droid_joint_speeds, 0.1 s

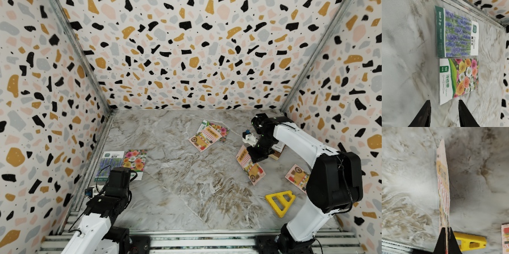R joints 9 104 82 -70 -2 -11, 318 -245 107, -4 3 -100, 35 -93 -4, 4. L joints -8 43 22 -33 -25 -97, 217 347 92, 58 34 -74, 79 1 62, 34. Camera -55 61 795, 64 -2 -77, -1 -100 1

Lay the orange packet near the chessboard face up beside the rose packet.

[0.00, 0.01, 0.00, -0.01, -0.01, 0.01, 1.00, 0.00, 0.00, 0.00, 0.00, 0.00, 0.00, 0.64]
